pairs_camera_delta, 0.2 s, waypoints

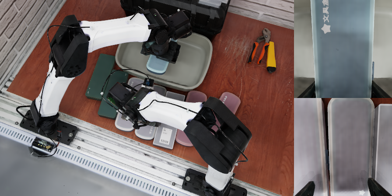R -8 57 912, 9 10 99, 97 22 -12, 79. L 53 -162 948, 10 11 99, 94 32 -13, 74. Camera 898, 0 -41 -91

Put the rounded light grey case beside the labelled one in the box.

R: position x=+18 y=+5 z=+6 rotation rx=+0.0 ry=+0.4 rz=-1.3 grip=-1 | L: position x=+10 y=-5 z=+24 rotation rx=+0.4 ry=+2.0 rz=+0.3 grip=-12
